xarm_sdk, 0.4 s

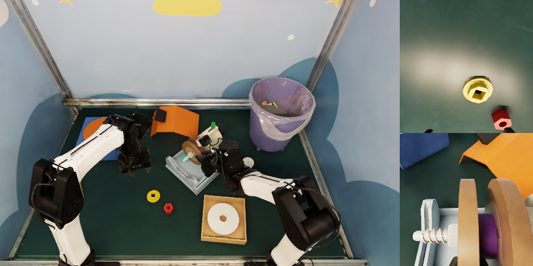R 382 -57 128, 63 64 -44, 71 -70 0, 12. L 314 165 126, -4 -6 -100, 28 -96 5, 53. Camera -133 -43 882, 64 -2 -76, 0 -100 2
right.set_servo_cartesian([381.8, -57.4, 128.3, -179.6, -63.8, 45.0])
right.set_gripper_position(108)
left.set_servo_cartesian([313.6, 164.6, 126.4, 177.0, 3.0, 16.0])
left.set_gripper_position(482)

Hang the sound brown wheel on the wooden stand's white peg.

right.set_servo_cartesian([376.0, -52.5, 128.3, -179.6, -63.8, 45.0])
right.set_gripper_position(0)
left.set_servo_cartesian([282.9, 174.4, 184.1, 170.9, 1.1, 28.5])
left.set_gripper_position(440)
